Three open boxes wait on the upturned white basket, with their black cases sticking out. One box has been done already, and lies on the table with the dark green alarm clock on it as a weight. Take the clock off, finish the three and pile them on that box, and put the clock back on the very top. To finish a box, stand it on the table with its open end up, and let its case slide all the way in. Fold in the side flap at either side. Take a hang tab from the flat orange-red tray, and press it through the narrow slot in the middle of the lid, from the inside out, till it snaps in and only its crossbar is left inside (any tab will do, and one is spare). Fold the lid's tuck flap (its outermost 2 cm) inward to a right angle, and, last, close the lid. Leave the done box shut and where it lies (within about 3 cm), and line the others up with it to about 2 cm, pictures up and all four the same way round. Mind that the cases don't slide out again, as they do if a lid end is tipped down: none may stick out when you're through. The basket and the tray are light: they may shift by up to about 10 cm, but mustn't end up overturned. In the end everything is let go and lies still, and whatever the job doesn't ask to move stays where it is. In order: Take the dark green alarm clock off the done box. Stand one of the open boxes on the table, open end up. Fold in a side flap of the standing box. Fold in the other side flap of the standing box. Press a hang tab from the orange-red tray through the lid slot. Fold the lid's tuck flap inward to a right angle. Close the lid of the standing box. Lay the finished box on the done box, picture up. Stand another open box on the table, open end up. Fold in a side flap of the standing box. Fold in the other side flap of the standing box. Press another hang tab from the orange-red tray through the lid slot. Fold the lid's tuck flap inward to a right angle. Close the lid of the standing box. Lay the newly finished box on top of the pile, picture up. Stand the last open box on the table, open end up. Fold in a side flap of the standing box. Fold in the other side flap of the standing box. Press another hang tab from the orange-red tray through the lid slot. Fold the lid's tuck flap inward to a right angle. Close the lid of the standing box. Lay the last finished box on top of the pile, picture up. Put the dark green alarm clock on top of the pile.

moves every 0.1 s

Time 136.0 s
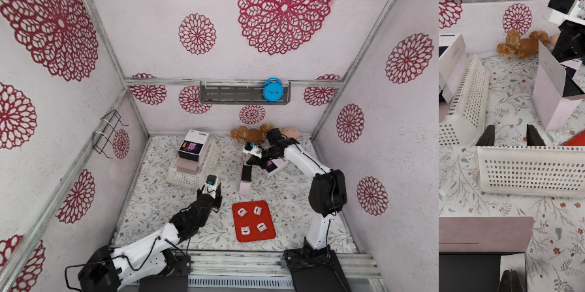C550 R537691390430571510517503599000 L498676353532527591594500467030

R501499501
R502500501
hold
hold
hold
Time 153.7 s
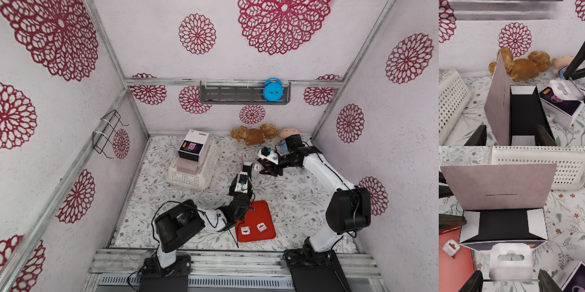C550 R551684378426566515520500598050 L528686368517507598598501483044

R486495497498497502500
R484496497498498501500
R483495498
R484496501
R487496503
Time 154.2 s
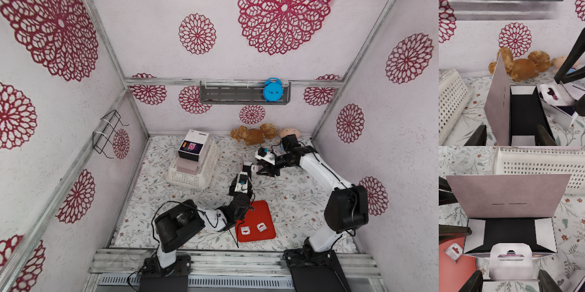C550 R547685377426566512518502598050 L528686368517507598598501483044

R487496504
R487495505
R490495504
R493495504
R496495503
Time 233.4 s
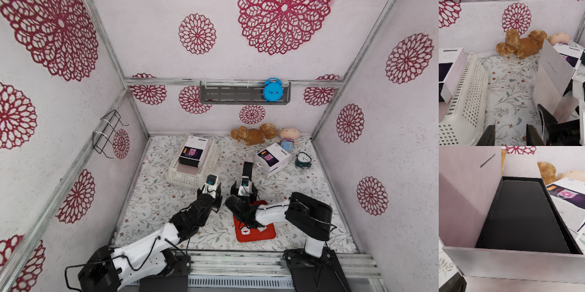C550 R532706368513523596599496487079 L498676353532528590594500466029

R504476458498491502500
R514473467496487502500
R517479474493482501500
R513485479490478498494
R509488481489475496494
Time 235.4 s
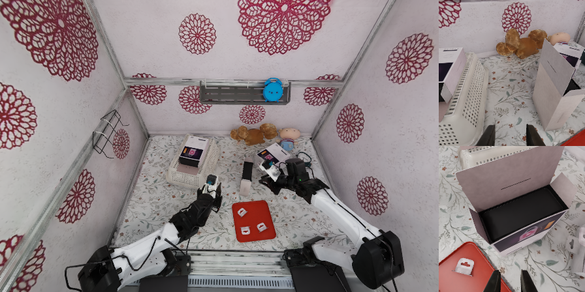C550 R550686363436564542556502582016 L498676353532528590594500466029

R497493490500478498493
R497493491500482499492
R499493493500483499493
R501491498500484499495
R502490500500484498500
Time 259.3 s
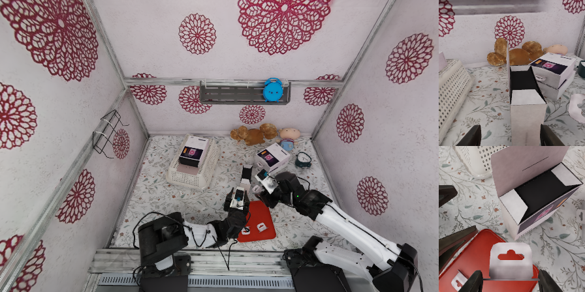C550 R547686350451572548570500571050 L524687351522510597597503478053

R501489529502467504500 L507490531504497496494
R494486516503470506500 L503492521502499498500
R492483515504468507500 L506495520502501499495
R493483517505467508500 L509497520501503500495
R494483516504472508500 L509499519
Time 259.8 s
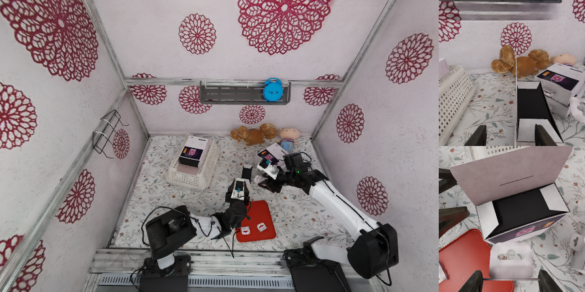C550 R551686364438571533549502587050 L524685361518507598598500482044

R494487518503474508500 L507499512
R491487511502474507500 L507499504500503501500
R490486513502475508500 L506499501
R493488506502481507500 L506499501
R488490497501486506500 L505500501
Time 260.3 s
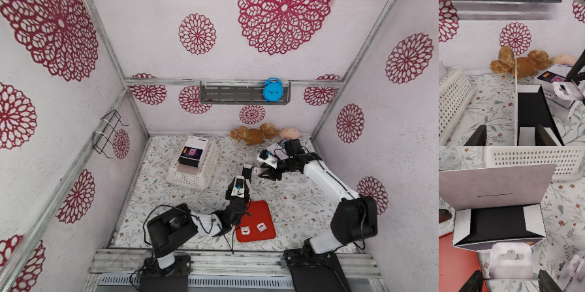C550 R550686374430569520529501596050 L525685363519507598598500481044

R483490491500490506500 L505499501
R481490494499493506500 L504500501
R481491495499494506500 L502502501
R482491498499495506500 L501503501
R483489499500496506500 L500503501
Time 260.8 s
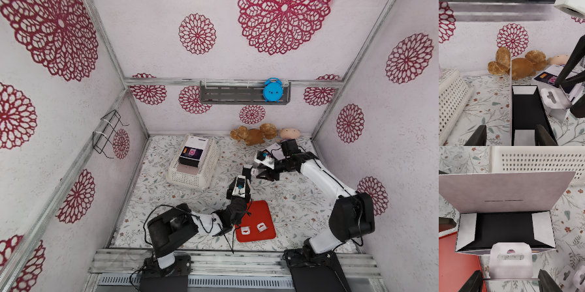C550 R547687373429569517524501597050 L526685363521507598598501479044

R483488500500496506500
R483489500499497505500
R485489500499497505500
R489489499499497505500
R492489498499498505500
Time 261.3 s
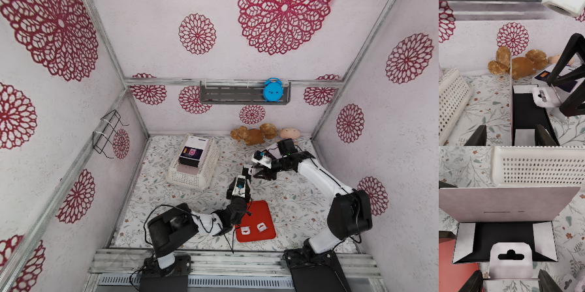C550 R544687374428568516522501597050 L526685363521507598598501479044

R493489497499498505500
R493489497499498505500
R493489497499498505500
R493490497499498504500
R494492496499498503500
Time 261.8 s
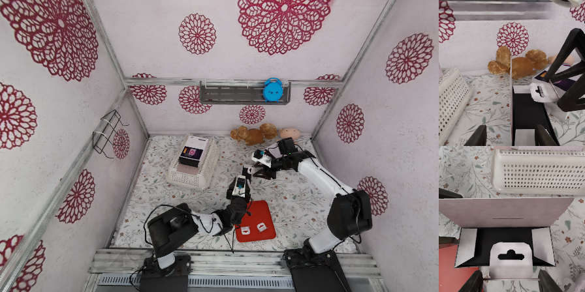C550 R543685374426566516522501598050 L526685363521507598598501479044

R496496496
R499500496
R501501498
R501501498
hold
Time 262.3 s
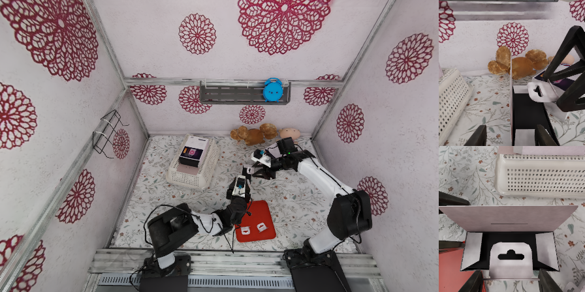C550 R542684374425565514521502598050 L526685363520507598598501479044

hold
hold
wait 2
R497501501 L500500500500500499494
R494502502 L500500500500500499494
R491502503 L500500500500500499488
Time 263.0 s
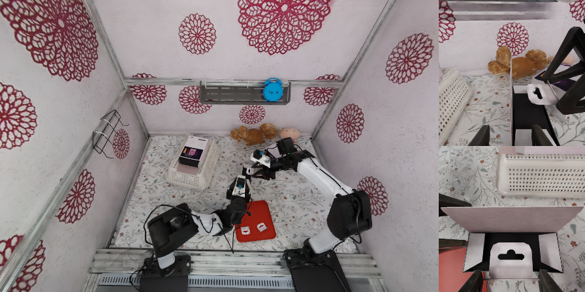C550 R541684373425565513520503598050 L526685363520507598598501479037

R490503504 L500500500500500499488
R491503507 L500500500500500500488
R491504508 L500500500501500500488
R491503509 L500501500501500500488
R491503509503501499500 L500501500500500499489
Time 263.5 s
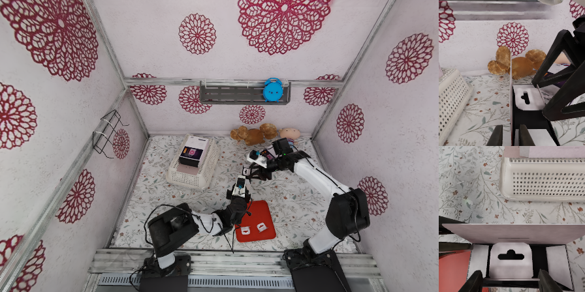C550 R537685372424564511519505598050 L526685363520507598598501479014

R494502509503502499500 L500501499500500500491
R496502509503502499500 L500500499500500499493
R497501509503502498500 L500501499500500500495
R497500508503502498500 L501502499
R498499508502501499500 L501502499
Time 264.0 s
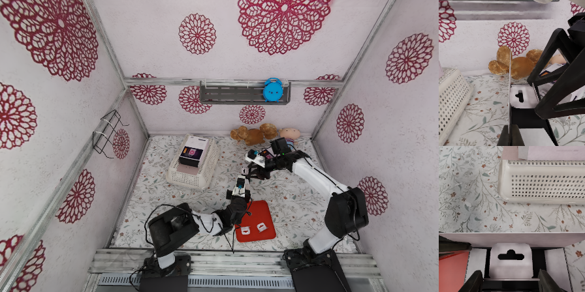C550 R535685373425565512519504598050 L526685363520507598598501480002

R499499506 L501502499
R499498506 L501502499500500500504
R499498504 L501502499
R500498504 L501502499
R500498504 L500502499
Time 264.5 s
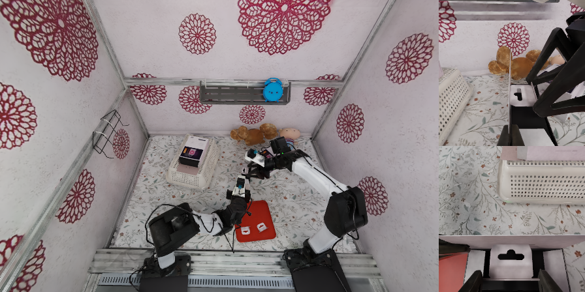C550 R535684374425565512519504598050 L526685363520507598598501480002

R499498504 L500502499
R499498504 L500502499
R499498504 L500502499
R499498504 L500502500
R500498504 L499502500
R500499503 L499502500
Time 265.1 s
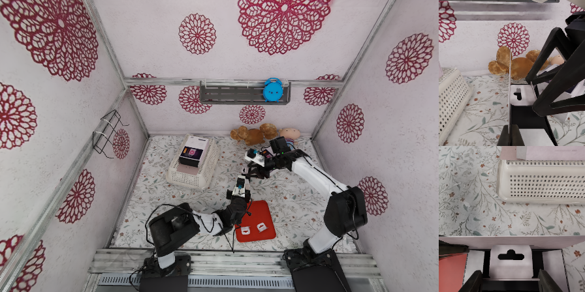C550 R535684374425565513520504598050 L526685363520507598598501480002

R500499503 L500502500
R500499503 L500502500
R500499503 L500502500
R500499502 L499502500
R500499502 L499502500
L500502500
L500502499
L500502499
L499502500
R494499501 L499502500
R489500501
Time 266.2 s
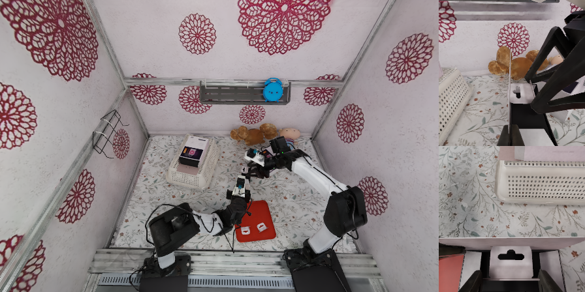C550 R535684375425565514520502598050 L526685363520507598598500480002

R487500502
R486500501
R488500501
R489500501
R492500500
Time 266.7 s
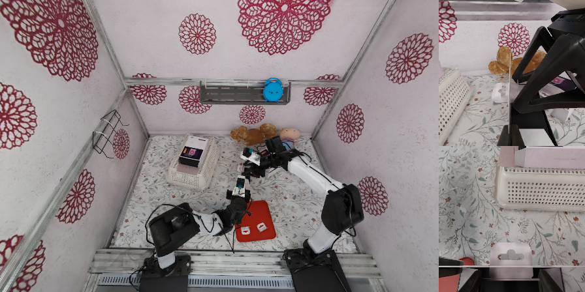C550 R530684376425565514519502598050 L526685363520507598598500480002

R492500500 L498502500499500496500
R492500500 L498501500498500491500
R491500500 L498501500498501490500
R493500500 L499501499497502487500
R495500499 L499502499497502485500
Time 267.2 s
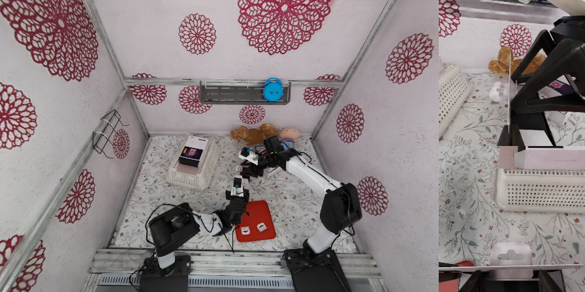C550 R528684376425565514520502598050 L525685364519506598598490482002

R496500499 L500502499497503488500
R497500499 L501501499498503493500
R497500499 L501501499498502497500
R498500499 L502501499
L502501499
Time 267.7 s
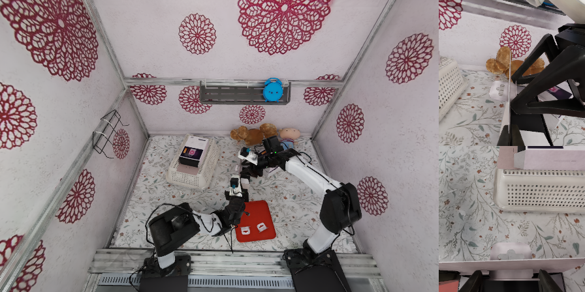C550 R528684376425565514520502598050 L524685364519506598597481482002

L502501499
L502501499
L502501499
L502501499
L501501499
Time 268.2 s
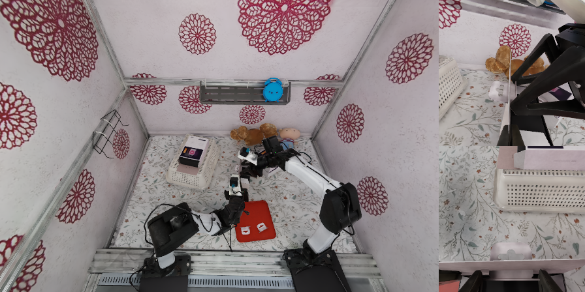C550 R528684377426565514520502598050 L524685364520506598596481481002

hold
hold
hold
R500500499500500500520
R500500499500500500520
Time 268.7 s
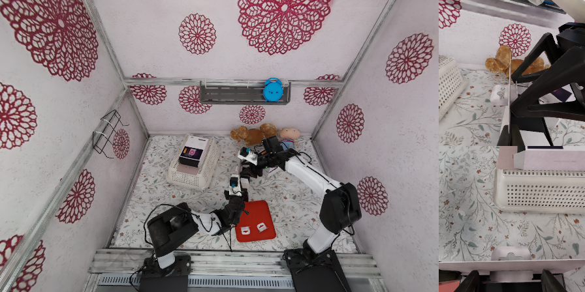C550 R528684377425565514520502598062 L524685364520507598596481482002

R500500499500500500514
R500501498
R500501498
R500501498
R509495502499500500509
R517488505499500500509
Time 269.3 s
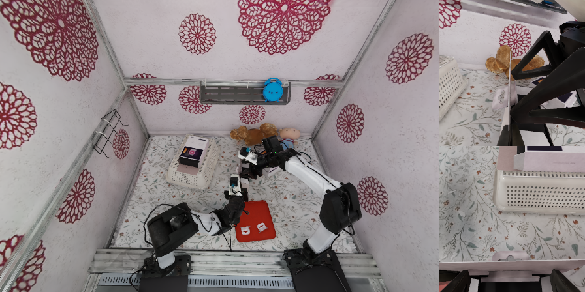C550 R527683377425565514520502598075 L524685364520507598596481481002

R532487506499500499505
R544492505
R539504499498501497494
R526508493497499497494
R514508489498498498488
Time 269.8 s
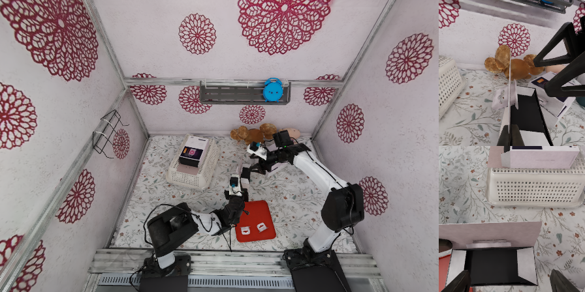C550 R538680381425564516522501598071 L524685364521507598596481481002

R510508487498498498488
R509509490499499503488
R507508492500500508488
R505507494502500513488
R504503499503501515488
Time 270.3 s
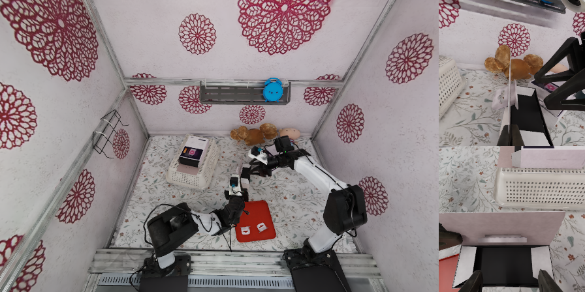C550 R537684377420558513519504598048 L524685364521507598596481481002

R503499502504501517488
R502496504505501517488
R498496504505501513488 L501501500501500505500
R494495505504502508488 L502501500502500511500
R491495505503502504488 L503501500503500515500
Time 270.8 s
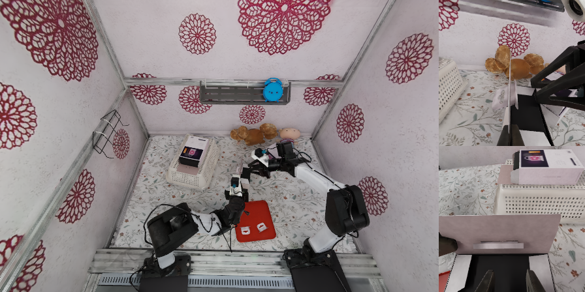C550 R536684378412544516519503598026 L525685364521507598597486480002

R490499505501502502488 L503501500504500518500
R494503502500502500488 L502501501503499514528
R499506502499502499489 L502501502502499509528
R504508503498503498493 L501498503502499504518
R506509503498503498500 L499489505503498498500
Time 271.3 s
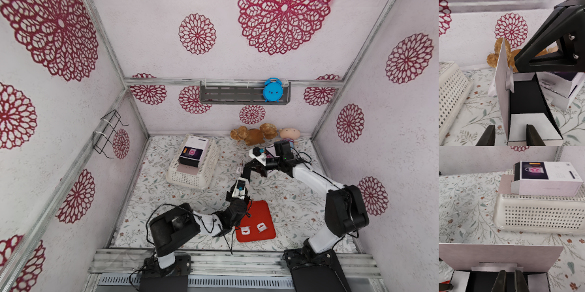C550 R532682379410541516518501598007 L526690362521511597597505478029

R506510502498503498500 L499484505504498495500
R506510502498503498500 L499484505504498494500
R505510502497503498500 L499484505504498494500
R505508502498503498500 L501483510504498493500
R503506502499502498500 L502483513503498494500
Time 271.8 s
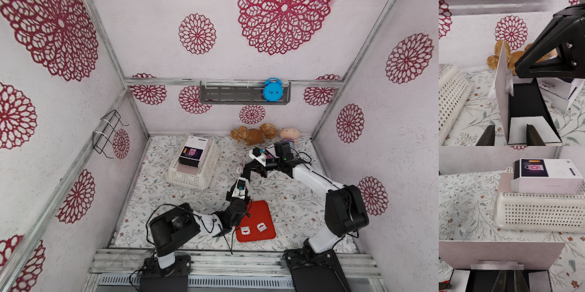C550 R533683378411542516519502598006 L526688363521509597598504478029

R502505501 L503485516503499495500
R502503501 L503488515502499497500
R501503500 L503493513
R501502500 L505493511501501498505
L505494511500502498505
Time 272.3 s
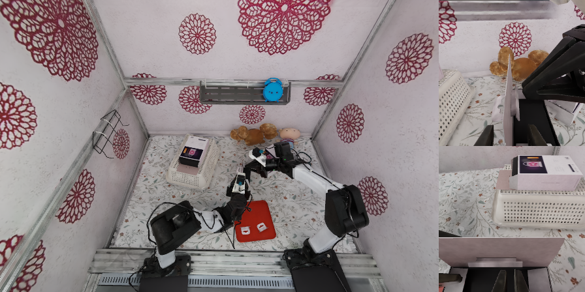C550 R533684379411543517520502598006 L526685367519507598598502481033

L505494512
L505496510
L505498507
L505500504
L504500503
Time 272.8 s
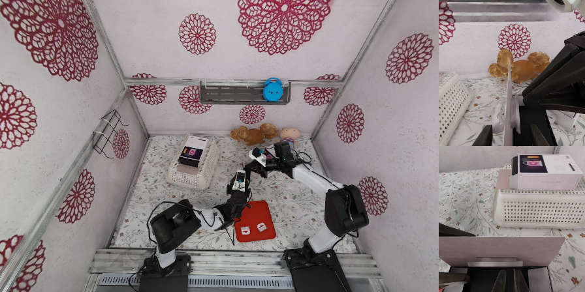C550 R533684379411543517520502598006 L526684369520507598598501480034

L504499503
L503499503
L501499502
hold
hold
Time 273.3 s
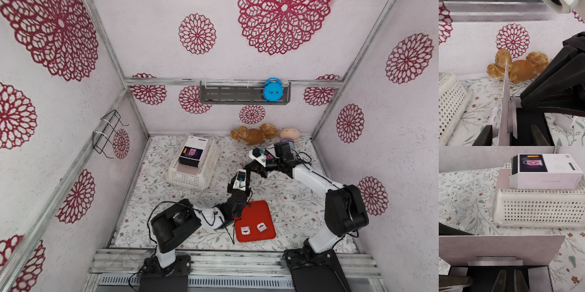C550 R533685379411543517520502598006 L527684370521507598598501479034

hold
hold
hold
R500500500 L500500500500499499478
L500500500500499500478
R496500501 L500500500501499500476
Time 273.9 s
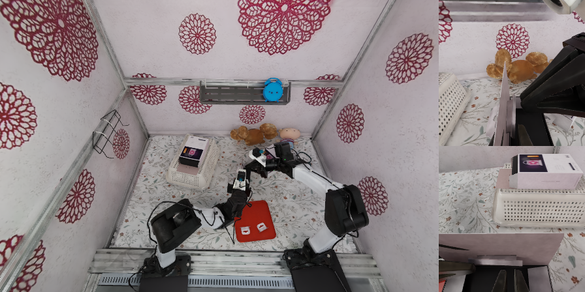C550 R533685379412543517520502598006 L527684370521507598598501479010

R493500501 L500501499500500500487
R490500502 L500501499500500500494
R489498503 L500501499500500500494
R487497504 L500502499500500500494
R485496504 L500502499
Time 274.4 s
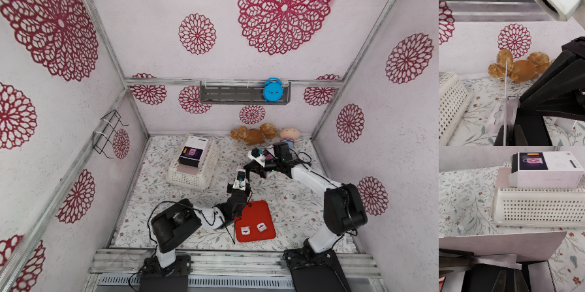C550 R532686379412544517520503598006 L527684370519507598598501480006

R487495504 L501502499
R488492504 L501502499
R490489505503500502500 L501502500
R490488505503500502500 L501502500
R489488505504500502500 L501502500
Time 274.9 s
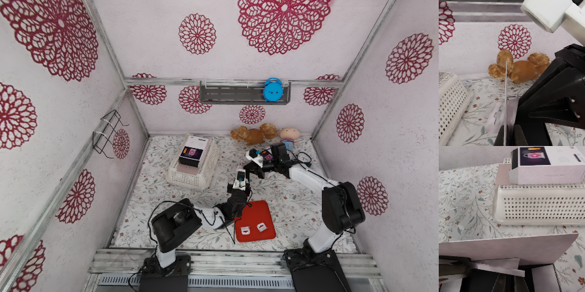C550 R531688379412545516521505598006 L527684370519507598598500481006

R488487505504500502500 L501502499
R487486505504500502500 L501502499
R488486504504499503500
R489486504504499503500
R490486503505499503500 L501502499
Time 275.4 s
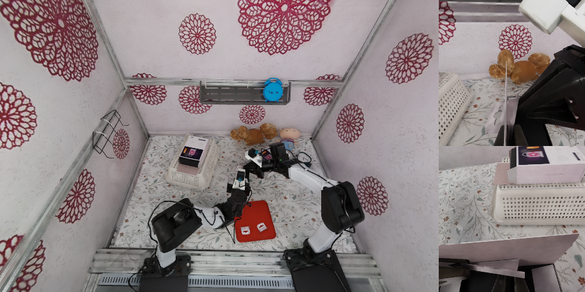C550 R530688380413546517522506597006 L526684371519507598598500481006

R489486503505499503500 L501502499
R489486503505499503500 L501502499
R491486503505498503500 L501502499
R492487502504498503500 L502502498
R494487501504498503500 L503502498
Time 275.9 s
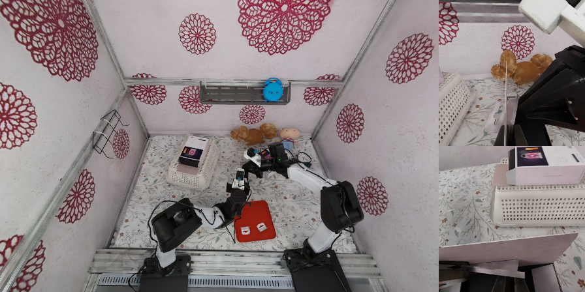C550 R529688380413546517522506597006 L525684371517506598599500483006

R495488501504498503500 L504502497
R496489501504498503500 L505503497499503502495
R496490501504498502500 L505503497499503502495
R497490501504498502500 L505504497499503502495
R497491500503498502500 L504504497499503502495
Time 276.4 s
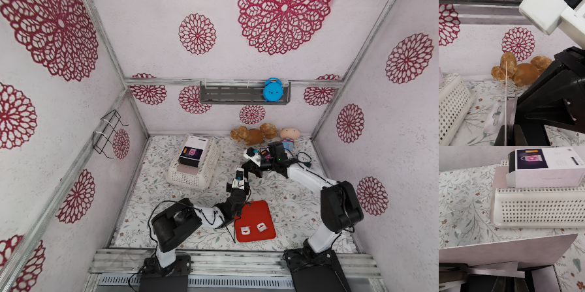C550 R528687380413546518522505597006 L525683371517505598599498483006

R497492500503499502500 L504505497499503502495
R498493500502499502500 L504506498498502503495
R498494499 L503507498498502503495
R499494500 L503506498498502503495
R499495500 L503506498498502503495
R499495499 L503506498498502503496
R499495499 L503506498498502503496
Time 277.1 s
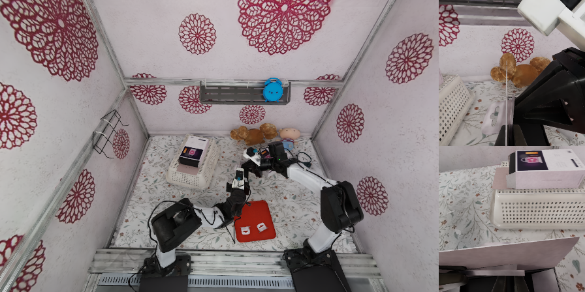C550 R528687380413545518522504597006 L525683371517505598598498483005

R499495500 L503506498499502502496
R499495500 L503506498499502502496
R499495500 L503506498499502502496
R499495500 L503506498499502502496
R499495500 L503506498499502502496
R499495500 L503506498499502502496
R499496500 L503506498499502502496
R499496500 L503506498499502503496
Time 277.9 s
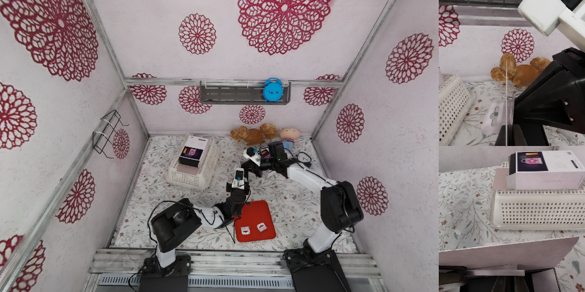C550 R528686381412545518522504598006 L525682371517504598598498483005

R499496500 L504506498498502503496
R500497499 L504507498498502503496
R500497499 L504507498498502503496
R500498499 L504508498498502503496
L504508498498502503496
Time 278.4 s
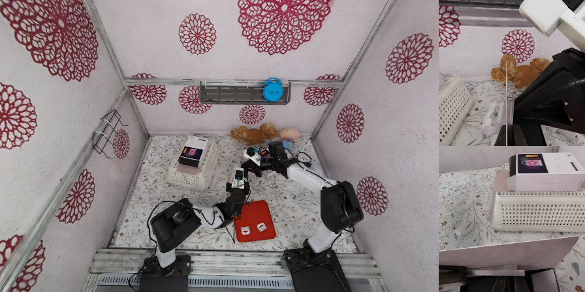C550 R528686381412544518521503598006 L525682371517504598598498483005

R500498499 L504508498498502503496
L504508498498502503496
L504508498498502503496
L504508498498502503496
L504508498498502503496
L504508498498502503496
L504508498498502503496
R498499500 L504508498498502503496
R496499500 L504508498498502503496
R497499500 L504509498498502503496
R497499500 L504509498498502503496
R497499500 L504509498498502503496
